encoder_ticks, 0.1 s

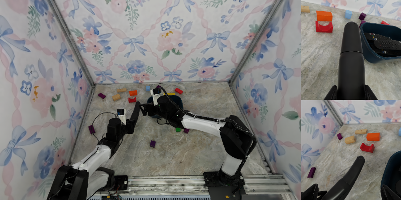R joints 48 104 71 10 3 30, 371 89 193, 66 64 -40, 47 -76 -45, 80. L joints -16 63 20 17 7 -16, 314 189 114, 81 -37 -45, -25 -92 30, 37. Camera -118 68 882, 61 0 -80, -3 -100 -2
2594,3228,2858,2160,2084,2388,80,1862,2770,2271,2240,2123,1861,37

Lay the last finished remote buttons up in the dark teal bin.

2599,3261,2846,2215,2095,2513,81,1865,2768,2288,2286,2171,1619,0
